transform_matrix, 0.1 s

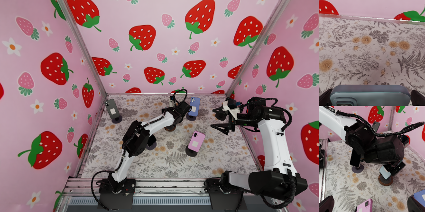R 247 -206 354, 31 88 -35, 94 -34 -1, 95. L 443 -7 159, 78 17 -60, 17 -98 -6, 95. Camera -114 70 888, 63 0 -77, 0 -100 0
right matrix: 0.132 0.940 0.314 0.247 0.328 -0.340 0.881 -0.206 0.935 -0.013 -0.354 0.354; gripper: 0.095
left matrix: 0.603 0.166 0.780 0.443 0.055 -0.985 0.166 -0.007 0.796 -0.057 -0.603 0.159; gripper: 0.095

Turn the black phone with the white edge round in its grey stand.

right matrix: 0.133 0.940 0.314 0.246 0.328 -0.340 0.881 -0.206 0.935 -0.014 -0.354 0.354; gripper: 0.096
left matrix: 0.606 0.155 0.780 0.444 0.058 -0.987 0.151 -0.010 0.794 -0.046 -0.607 0.162; gripper: 0.096
